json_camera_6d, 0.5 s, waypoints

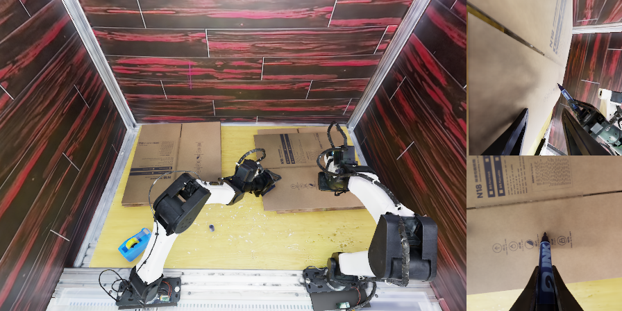R 356 110 886, 4 23 97, 100 4 -5, 18. L 171 107 936, 84 -1 55, 39 -69 -61, 50. Camera 874, -1 -61 -79
{"right": {"position": [0.356, 0.110, 0.886], "rotation": [0.052, -0.973, 0.225, 0.998, 0.041, -0.053], "gripper": 0.018}, "left": {"position": [0.171, 0.107, 0.936], "rotation": [-0.383, -0.728, 0.568, 0.390, -0.685, -0.615], "gripper": 0.050}}

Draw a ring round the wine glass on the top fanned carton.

{"right": {"position": [0.341, 0.129, 0.872], "rotation": [0.010, -0.977, 0.213, 1.000, 0.006, -0.018], "gripper": 0.000}, "left": {"position": [0.167, 0.118, 0.945], "rotation": [-0.385, -0.718, 0.580, 0.426, -0.696, -0.578], "gripper": 0.050}}
